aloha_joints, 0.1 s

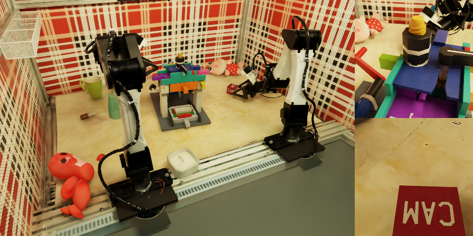R joints -23 108 32 37 -54 -32, 382 -322 39, 74 54 -39, 59 -81 0, 78. L joints -1 93 72 -36 75 56, 344 140 263, 12 -97 -22, -99 -12 -1, 50. Camera -517 394 640, 75 -32 -58, -39 -92 0
[-0.014, 1.616, 1.262, -0.629, 1.305, 0.985, 0.55, -0.395, 1.891, 0.567, 0.651, -0.938, -0.558, 0.85]

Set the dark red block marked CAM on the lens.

[-0.014, 1.616, 1.262, -0.629, 1.305, 0.985, 0.55, -0.364, 1.931, 0.580, 0.750, -0.872, -0.476, 0.85]
